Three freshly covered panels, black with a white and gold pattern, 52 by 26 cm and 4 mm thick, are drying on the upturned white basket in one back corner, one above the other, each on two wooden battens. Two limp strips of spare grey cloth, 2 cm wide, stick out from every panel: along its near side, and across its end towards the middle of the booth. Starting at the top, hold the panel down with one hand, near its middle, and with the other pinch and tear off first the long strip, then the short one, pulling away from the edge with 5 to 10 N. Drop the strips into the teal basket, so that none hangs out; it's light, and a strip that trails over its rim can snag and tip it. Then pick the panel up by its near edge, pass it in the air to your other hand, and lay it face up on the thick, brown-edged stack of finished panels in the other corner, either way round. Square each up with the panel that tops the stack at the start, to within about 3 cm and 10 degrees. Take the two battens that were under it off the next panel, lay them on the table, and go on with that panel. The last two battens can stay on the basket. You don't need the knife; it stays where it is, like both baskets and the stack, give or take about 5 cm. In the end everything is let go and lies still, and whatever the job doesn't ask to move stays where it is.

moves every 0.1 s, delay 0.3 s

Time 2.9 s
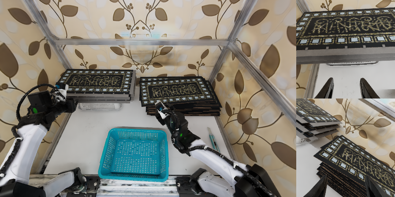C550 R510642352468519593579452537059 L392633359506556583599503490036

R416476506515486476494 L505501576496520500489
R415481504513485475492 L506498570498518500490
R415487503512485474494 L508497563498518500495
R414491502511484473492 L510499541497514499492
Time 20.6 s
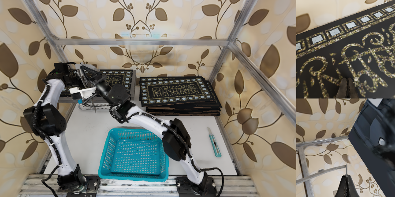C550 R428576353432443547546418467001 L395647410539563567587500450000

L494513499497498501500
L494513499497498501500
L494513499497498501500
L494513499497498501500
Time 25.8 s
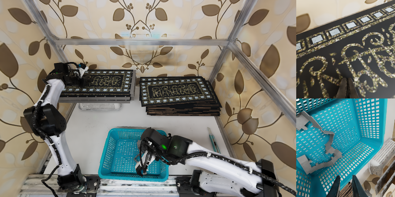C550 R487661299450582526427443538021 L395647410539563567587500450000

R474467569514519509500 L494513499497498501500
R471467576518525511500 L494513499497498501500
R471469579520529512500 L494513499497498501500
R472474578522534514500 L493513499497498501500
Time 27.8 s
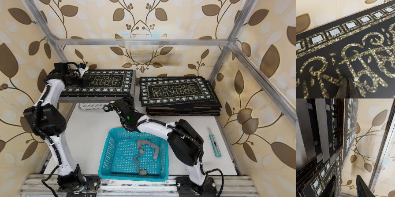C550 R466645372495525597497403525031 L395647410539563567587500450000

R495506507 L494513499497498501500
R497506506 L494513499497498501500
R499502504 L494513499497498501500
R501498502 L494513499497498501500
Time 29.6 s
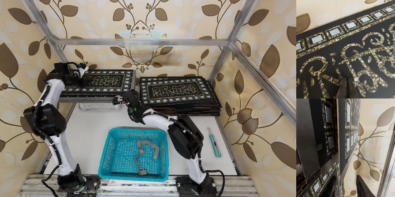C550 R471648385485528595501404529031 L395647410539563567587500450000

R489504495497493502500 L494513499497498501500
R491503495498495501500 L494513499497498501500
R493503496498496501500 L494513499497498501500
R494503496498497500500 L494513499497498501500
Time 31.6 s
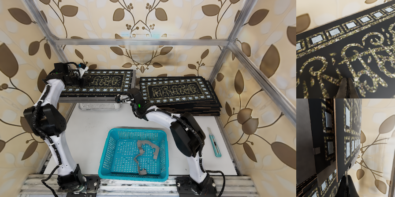C550 R469649388473531591502406533001 L395647410539563567587500450000

R512498504 L494513499497498501500
R517495505 L494513499497498501500
R525489508 L494513499497498501500
R534484511 L494513499497498501500
R542474516 L494513499497498501500
R550463520502504499500 L494513499497498501500
R552448524504505499500 L493513499497498501500
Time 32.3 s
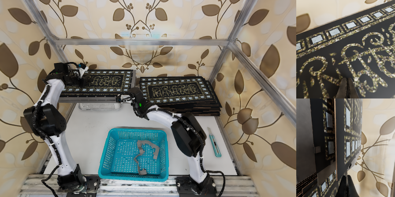C550 R470649388469533589501406535001 L395647410539563567587500450000

R543434522505502500500 L493513499497498501500
R529424514505498500500 L494513499497498501500
R523423507504496500500 L494513499497498501500
R515432487501491497500 L494513499497498501500
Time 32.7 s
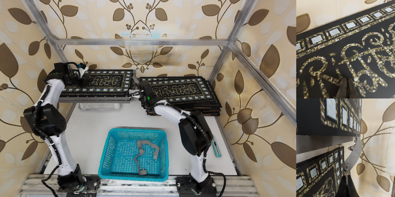C550 R484644396474537589501408538001 L395646410539563567587500450000

R510440471499487495500 L493513499497498501500
R504448448497482492500 L494513499497498501500
R498449432497478491500 L493513499497498501500
R493459419496476491500 L493513499497498501500
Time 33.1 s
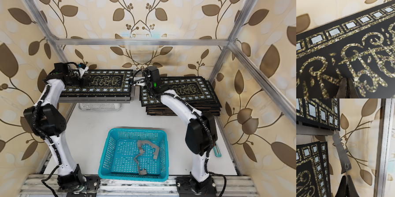C550 R490624399471534589501407536001 L395646410539563567587500450000

R490470414496475491500 L493513499497498501500
R486485409495475491500 L494513499497498501500
R488501409494476490500 L493513499497498501500
R491511411493477489500 L493513499497498501500
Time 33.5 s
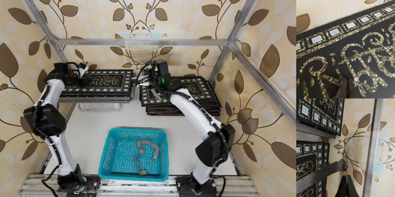C550 R491610381459540582488409539001 L395646410539563567587499450000

R492511413494478490500 L494513499497498501500
R493509413495479490500 L494513499497498501500
R494507412495479491500 L493513499497498501500
R496507413495479491500 L493513499497498501500
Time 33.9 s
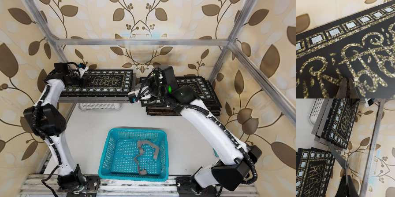C550 R487606354444548568473412539001 L395646410539563567587500450000

R497509415495480491500 L493513499497498501500
R499511423495482491500 L494513499497498501500
R500512431496485491500 L494513499497498501500
R504511453497490492500 L493513499497498501500
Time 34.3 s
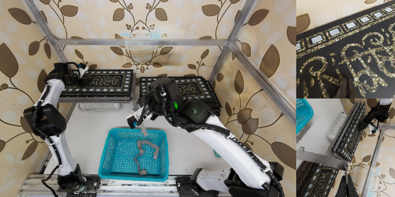C550 R484606327434554553459416535001 L395646410539563567587500450000

R505510468498494493500 L493513499497498501500
R507507485499499496500 L493513499497498501500
R505503492 L494513499497498501500
R505499497 L494513499497498501500
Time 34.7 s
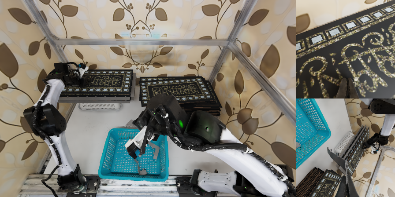C550 R482607305430561537447421530001 L395646410539563567587500450000

R504498498 L493513499497498501500
R504498498 L493513499497498501500
R503498498 L494513499497498501500
R503498498 L494513499497498501500
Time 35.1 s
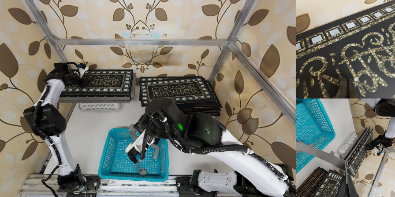C550 R482609303432564537444423531001 L395646410539563567587500450000

R501500498 L493513499497498501500
R499502500 L493513499497498501500
R499503500 L493513499497498501500
R499502501 L493513499497498501500
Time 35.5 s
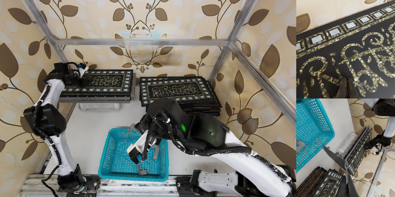C550 R483608303431562537445422530001 L395646410539563567587500450000

L493513499497498501500
L494513499497498501500
L494513499497498501500
L493513499497498501500
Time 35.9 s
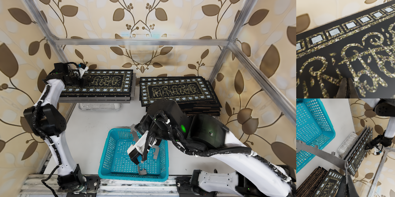C550 R483609302432563537445422530001 L395646410539563567587500450000

L493513499497498501500
L493513499497498501500
L494513499497498501500
L493513499497498501500
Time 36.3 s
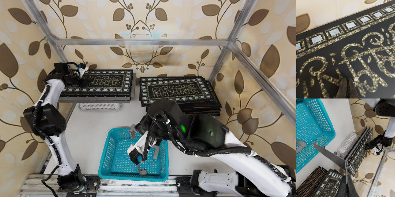C550 R483609302432563537445422530001 L395646410539563567587500450000

L493513499497498501500
L494513499497498501500
L493513499497498501500
L493513499497498501500
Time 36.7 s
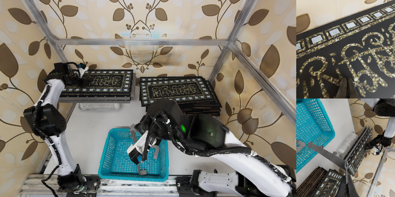C550 R483608303432563537445422530001 L395647410539563567587500450000

L494513499497498501500
L494513499497498501500
L494513499497498501500
L493513499497498501500
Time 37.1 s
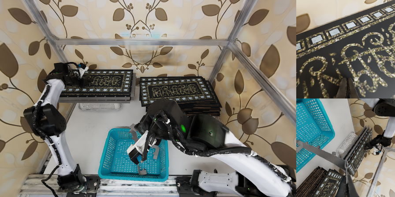C550 R483608303432563537445422530001 L395646410539563567587500450000

L493513499497498501500
L493513499497498501500
L493513499497498501500
L494513499497498501500
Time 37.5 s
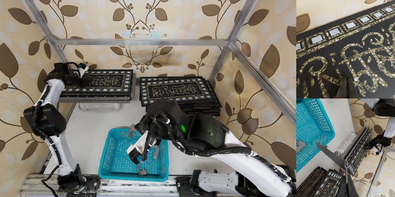C550 R483608303432563537445422530001 L395646410539563567587500450000

L494513499497498501500
L493513499497498501500
L493514499497498501500
L493513499497498501500
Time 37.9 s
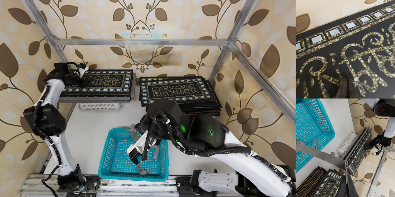C550 R483608303432563537445422530001 L395646410539563567587500450000

L494513499497498501500
L493513499497498501500
L493513499497498501500
L494513499497498501500
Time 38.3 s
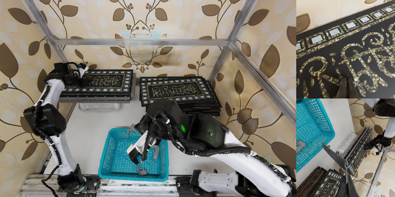C550 R483608303432563537445422530001 L395647410539563567587500450000

L494513499497498501500
L493513499497498501500
L493513499497498501500
L493513499497498501500
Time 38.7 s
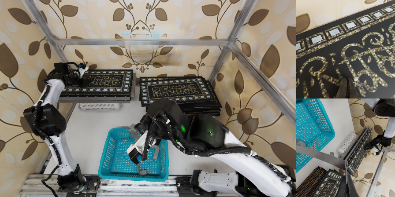C550 R483608303432563537445422530001 L395647410539563567587500450000

L494513499497498501500
L493513499497498501500
L494513499497498501500
L494513499497498501500
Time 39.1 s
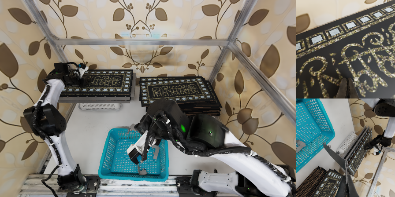C550 R483608303432563537445422530001 L395647410539563567587500450000

L494513499497498501500
L493513499497498501500
L493513499497498501500
L494513499497498501500
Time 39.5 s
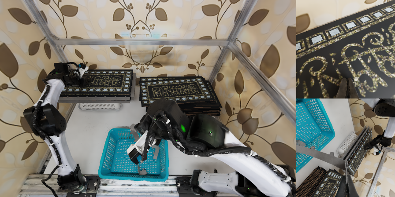C550 R483608303432563537445422530001 L395647410539563567587500450000

L493513499497498501500
L493513499497498501500
L493513499497498501500
L494513499497498501500
L494513499497498501500
L494513499497498501500
L493513499497498501500
L493513499497498501500
L493513499497498501500
L494513499497498501500
L494513499497498501500
L494513499497498501500
L493513499497498501500
L493513499497498501500
L494513499497498501500
R500507500499500499500 L493509498497498501500
R500514500499500498500 L493505498497498501500
R500533499497500495500 L493494495498498501500
R500545499497500494500 L493482493498499502500
R501559500496500493500 L490473486504501506514
R500565500496500494500 L488464484512505511507
R499569501497500494500 L484460478525510519506
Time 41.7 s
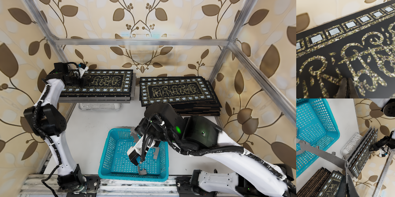C550 R483617302436568535440427532001 L395646409539565566587498450000

R496569501497499494500 L478457474534513525500
R495560502498500496514 L477453474543516530508
R493553503498500497507 L476451479548519534507
R492537504499500499514 L477448482552521536509
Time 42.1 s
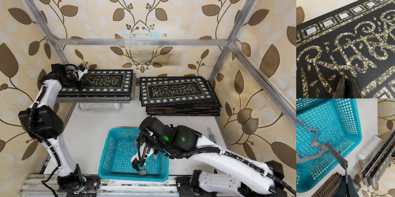C550 R485643301446579529430439537001 L393646401539567564583504445007

R493524504500500500508 L478446481553522537506
R497504509502501503518 L480445479554523538509
R502493513503502504512 L481444477554523539506
R512481526505505505510 L483444475554524539509
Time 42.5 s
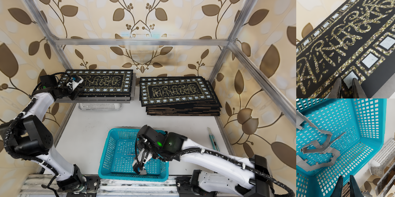C550 R485661301452584526426446540013 L387645389536555575568540438017

R520470536507507506505 L486439474556525540506
R528457548511510510505 L492432480558525539507
R531448555515512512500 L496433483556524538500
R534446560518515514508 L499449490548519532500
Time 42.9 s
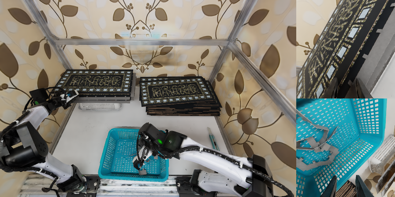C550 R487661307451582530429443542030 L380650379540541582545569443028

R533446562521516516507 L499464497540515527500
R533448565524519518513 L500473503532511521500
R533447567526520520509 L500477507527508518500
R534449568527522520513 L500466507525506516500
